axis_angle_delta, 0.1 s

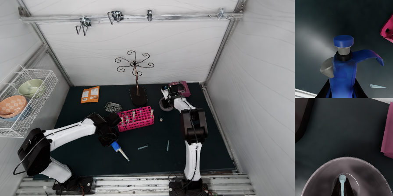R 538 -199 55, 55 25 -80, 43 -90 1, 7. L 213 123 64, 2 -8 -100, 69 -72 8, 32. Camera -112 -110 876, 64 5 -77, 6 -100 -1

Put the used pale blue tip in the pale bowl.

right position: 0.4 0.1 0.2; rotation: 0.67 -0.70 -0.25 1.2; gripper: 0.0
left position: -0.8 1.0 -4.3; rotation: 0.69 0.54 0.48 4.2; gripper: 0.0
